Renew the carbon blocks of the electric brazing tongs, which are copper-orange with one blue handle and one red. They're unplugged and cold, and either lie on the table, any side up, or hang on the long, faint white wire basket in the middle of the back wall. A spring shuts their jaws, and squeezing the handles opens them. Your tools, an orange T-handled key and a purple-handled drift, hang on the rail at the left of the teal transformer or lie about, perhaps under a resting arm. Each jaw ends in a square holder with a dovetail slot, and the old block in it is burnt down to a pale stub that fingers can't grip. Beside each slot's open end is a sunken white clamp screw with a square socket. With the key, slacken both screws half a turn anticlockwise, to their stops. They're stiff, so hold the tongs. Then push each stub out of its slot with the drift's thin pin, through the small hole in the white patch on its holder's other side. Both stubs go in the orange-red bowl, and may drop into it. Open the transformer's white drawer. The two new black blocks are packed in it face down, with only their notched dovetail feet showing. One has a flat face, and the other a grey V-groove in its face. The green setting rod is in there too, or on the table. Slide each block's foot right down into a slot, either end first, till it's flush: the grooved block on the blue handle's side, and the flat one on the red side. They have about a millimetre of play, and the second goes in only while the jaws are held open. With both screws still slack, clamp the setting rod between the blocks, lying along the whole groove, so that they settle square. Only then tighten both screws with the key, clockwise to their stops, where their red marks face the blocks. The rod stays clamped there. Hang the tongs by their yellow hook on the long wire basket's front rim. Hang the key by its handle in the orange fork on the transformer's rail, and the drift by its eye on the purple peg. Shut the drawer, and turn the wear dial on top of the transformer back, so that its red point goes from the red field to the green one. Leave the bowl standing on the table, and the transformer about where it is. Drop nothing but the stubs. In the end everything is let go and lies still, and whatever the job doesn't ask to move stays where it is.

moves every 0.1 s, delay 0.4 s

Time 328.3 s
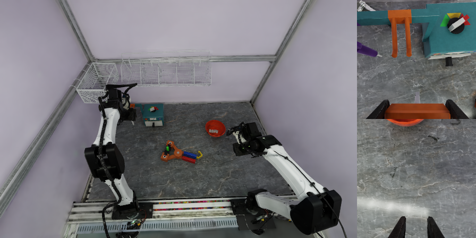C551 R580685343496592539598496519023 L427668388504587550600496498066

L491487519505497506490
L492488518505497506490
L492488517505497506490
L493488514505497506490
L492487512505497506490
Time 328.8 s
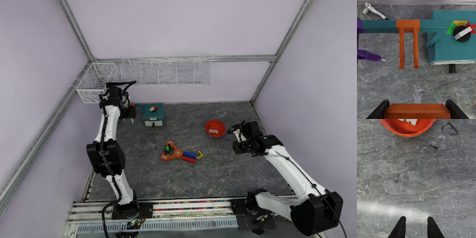C551 R579683345494591542598498519023 L425668392503587550600496502066

L492487510505497506490
L493486510505498506490
L493486510506498506490
L493487510506498506490
L494488509505498505490
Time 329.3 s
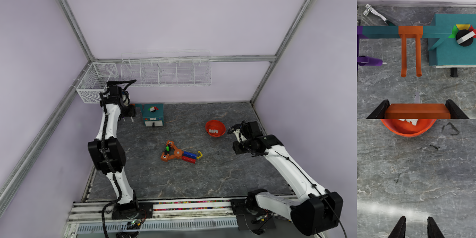C551 R579683345493591542598498520023 L424668394502587549600496502066

L496489508505499504490
L497491507504499502490
L499497504
hold
hold
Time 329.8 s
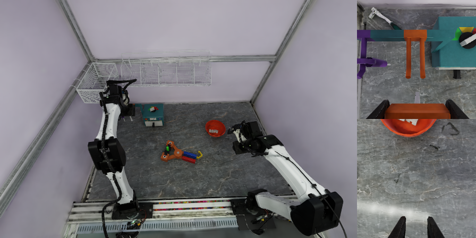C551 R579683345493591542598498520023 L423667395498586551600500504066

hold
hold
hold
L501501505
L500502510
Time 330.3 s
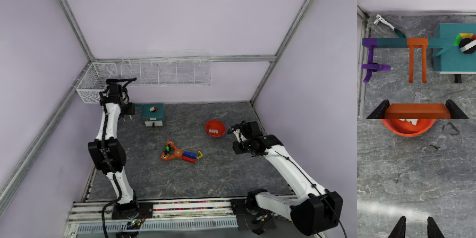C551 R579683345493591541598498520023 L422665396497585553600501505066

L501504514
L501506514
L501507513
L500506512
L500507509497500500490
L500509506496500500490
L501509501496500500490
